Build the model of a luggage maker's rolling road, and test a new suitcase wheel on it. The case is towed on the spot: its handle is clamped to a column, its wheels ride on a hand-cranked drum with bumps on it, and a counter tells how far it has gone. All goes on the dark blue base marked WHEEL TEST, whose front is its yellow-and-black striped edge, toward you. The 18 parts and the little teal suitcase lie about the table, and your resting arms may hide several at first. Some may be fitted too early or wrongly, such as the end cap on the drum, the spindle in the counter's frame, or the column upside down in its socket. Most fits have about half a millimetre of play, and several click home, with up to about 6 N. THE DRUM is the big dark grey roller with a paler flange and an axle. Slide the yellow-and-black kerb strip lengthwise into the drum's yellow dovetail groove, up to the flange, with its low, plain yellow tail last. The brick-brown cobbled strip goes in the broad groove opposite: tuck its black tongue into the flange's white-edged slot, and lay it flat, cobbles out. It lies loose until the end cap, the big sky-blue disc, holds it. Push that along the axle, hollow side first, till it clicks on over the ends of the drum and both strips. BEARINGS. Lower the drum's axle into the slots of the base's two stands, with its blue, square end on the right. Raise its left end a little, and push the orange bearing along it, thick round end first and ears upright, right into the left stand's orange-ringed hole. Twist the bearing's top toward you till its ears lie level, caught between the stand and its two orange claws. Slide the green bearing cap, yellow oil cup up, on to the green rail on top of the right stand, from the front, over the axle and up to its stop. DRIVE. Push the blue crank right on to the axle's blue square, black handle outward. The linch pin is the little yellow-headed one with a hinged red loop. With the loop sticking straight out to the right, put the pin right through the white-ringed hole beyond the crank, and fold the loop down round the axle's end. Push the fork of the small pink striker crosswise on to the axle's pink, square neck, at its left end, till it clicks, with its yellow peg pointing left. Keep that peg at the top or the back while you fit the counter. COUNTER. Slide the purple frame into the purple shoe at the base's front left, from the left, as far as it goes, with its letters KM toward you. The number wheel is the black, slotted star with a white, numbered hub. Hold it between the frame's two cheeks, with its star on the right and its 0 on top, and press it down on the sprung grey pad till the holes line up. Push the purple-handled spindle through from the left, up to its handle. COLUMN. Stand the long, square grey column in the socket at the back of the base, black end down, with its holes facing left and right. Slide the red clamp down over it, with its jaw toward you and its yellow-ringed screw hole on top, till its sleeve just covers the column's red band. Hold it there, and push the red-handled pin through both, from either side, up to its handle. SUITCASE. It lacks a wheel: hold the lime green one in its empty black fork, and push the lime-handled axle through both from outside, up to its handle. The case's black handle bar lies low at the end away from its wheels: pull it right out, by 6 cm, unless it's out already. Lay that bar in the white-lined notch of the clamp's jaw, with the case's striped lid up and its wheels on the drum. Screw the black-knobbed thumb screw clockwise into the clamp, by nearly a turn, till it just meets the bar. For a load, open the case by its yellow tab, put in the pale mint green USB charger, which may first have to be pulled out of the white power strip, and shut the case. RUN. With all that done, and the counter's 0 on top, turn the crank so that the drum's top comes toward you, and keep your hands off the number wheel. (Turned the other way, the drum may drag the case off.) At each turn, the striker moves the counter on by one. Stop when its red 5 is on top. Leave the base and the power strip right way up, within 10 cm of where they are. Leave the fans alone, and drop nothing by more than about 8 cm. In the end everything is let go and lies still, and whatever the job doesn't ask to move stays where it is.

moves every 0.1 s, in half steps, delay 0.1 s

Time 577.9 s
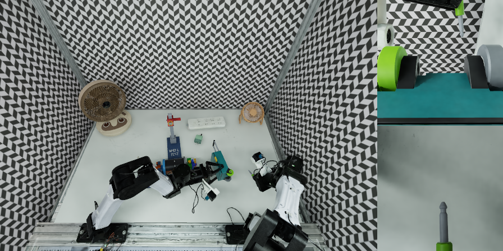C551 R577695330475585546591505540010 L538690334596500527500600499081

R526436514472568502490
R520440511477568506490
R511448506479568511490
R507454505482566515490
